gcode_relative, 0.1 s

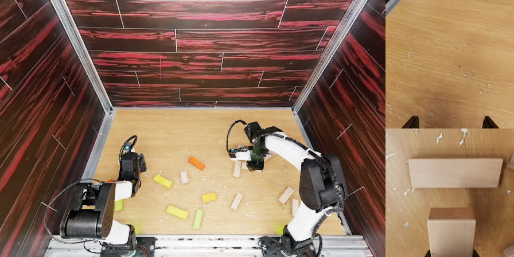R 313 -212 72, 1 -1 -100, 96 -26 1, 29. L 358 338 58, 80 23 -55, 27 -96 -1, 53. Camera -109 62 881, 62 0 -78, 0 -100 0

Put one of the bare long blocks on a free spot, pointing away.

T1 G91 G1 X-2.0 Y10.8 Z0.0 A0.1 B-0.2 C-4.2 S18.0
T2 G91 G1 X-1.9 Y-3.5 Z3.3 A-0.2 B1.4 C-3.7 S52.4
